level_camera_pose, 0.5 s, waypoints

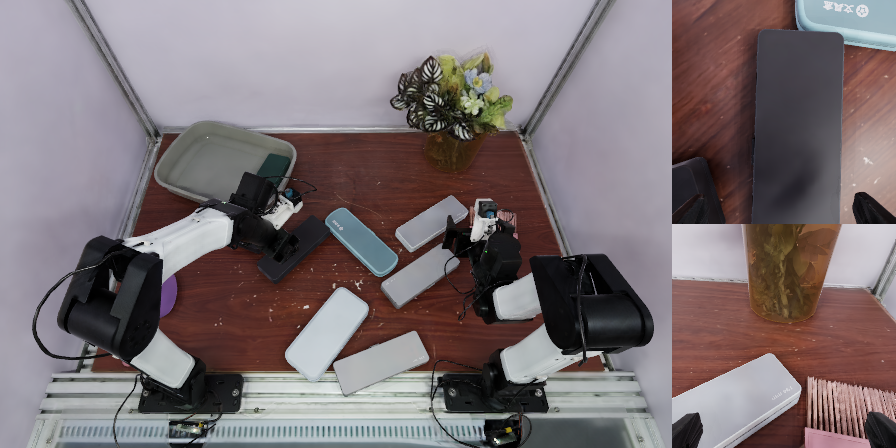R 316 747 473, 5 26 96, 100 -7 -3, 94. L -133 775 438, 30 90 31, 76 -3 -65, 84. Camera 846, 0 85 53, 100 0 0
R579687368505526596600493497094 L467694359530590531576497435084

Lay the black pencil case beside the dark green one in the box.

L468693357531589534574500432085
